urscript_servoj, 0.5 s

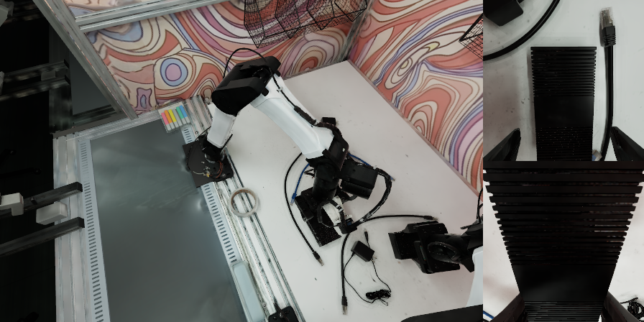R joints 12 112 88 -58 -9 28, 387 -195 77, 11 18 -98, -26 -94 -20, 67. L joints -51 106 73 -43 11 37, 216 -21 51, -1 -31 -95, -100 -1 2, 90. Camera -62 -102 710, 18 44 -88, 92 -38 0
servoj([0.2078, 1.9489, 1.5317, -1.0049, -0.1485, 0.4960]) # right
rq_move(68) # right
servoj([-0.8944, 1.8449, 1.2703, -0.7519, 0.2003, 0.6440]) # left
rq_move(5) # left

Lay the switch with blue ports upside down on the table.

servoj([0.2713, 1.4781, 0.8218, 0.0195, -0.6811, 0.2202]) # right
rq_move(101) # right
servoj([-0.6369, 1.4628, 0.9076, -0.2975, 0.6010, 0.4834]) # left
rq_move(4) # left
